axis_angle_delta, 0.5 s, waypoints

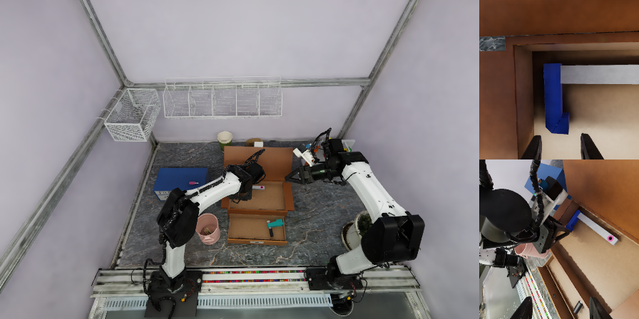R 310 -145 249, 13 85 -52, 54 -50 -68, 46. L 323 62 99, 32 12 -94, -5 -99 -14, 32. Camera -115 52 888, 63 0 -77, -1 -100 -1

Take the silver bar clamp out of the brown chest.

right position: 0.0 0.0 0.0; gripper: 4.7
left position: 0.4 0.1 -0.7; rotation: 0.13 0.36 -0.93 0.4; gripper: 3.2
